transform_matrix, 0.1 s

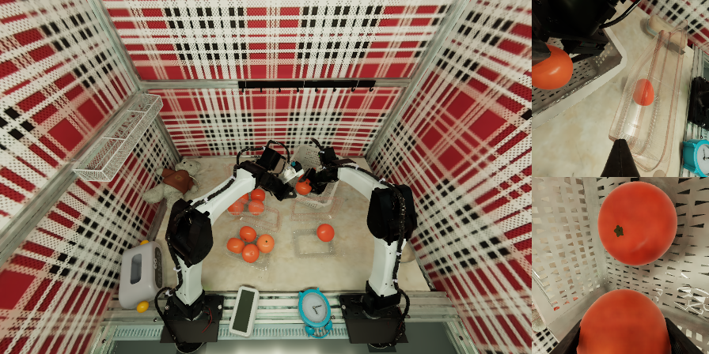R 472 -138 94, 27 44 -85, -45 -73 -52, 66. L 346 -55 199, 0 -73 -68, -86 -35 38, 0. Camera -51 54 796, 64 0 -77, -1 -100 0
right matrix: 0.852 -0.449 0.268 0.472 -0.523 -0.727 0.444 -0.138 -0.004 -0.519 -0.855 0.094; gripper: 0.066
left matrix: 0.518 -0.855 0.000 0.346 -0.581 -0.352 -0.734 -0.055 0.628 0.380 -0.679 0.199; gripper: 0.000

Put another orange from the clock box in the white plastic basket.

right matrix: 0.866 -0.424 0.263 0.477 -0.499 -0.727 0.472 -0.128 -0.009 -0.540 -0.841 0.071; gripper: 0.058
left matrix: 0.519 -0.855 0.001 0.346 -0.580 -0.353 -0.734 -0.055 0.628 0.380 -0.679 0.199
